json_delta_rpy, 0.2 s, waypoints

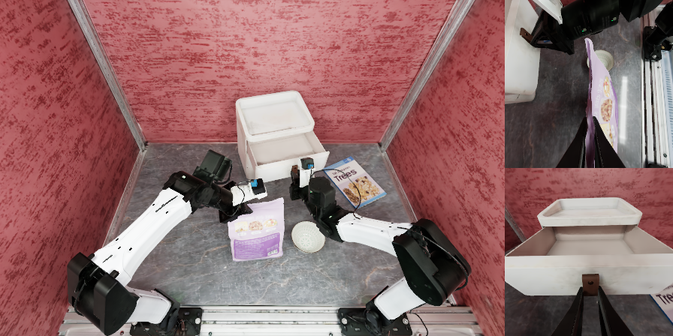R 416 -96 192, 94 26 -23, 26 -96 0, 20. L 250 69 235, 15 -63 -76, -98 -17 -5, 12. Camera -123 60 879, 64 -1 -77, 0 -100 1

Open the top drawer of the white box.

{"right": {"position": {"x": -2.1, "y": -2.2, "z": -2.8}, "rotation": {"roll": -0.1, "pitch": 0.9, "yaw": -0.6}, "grip": 0.14}, "left": {"position": {"x": 0.0, "y": 0.0, "z": 0.1}, "rotation": {"roll": 0.1, "pitch": 0.0, "yaw": 0.1}, "grip": 0.00}}
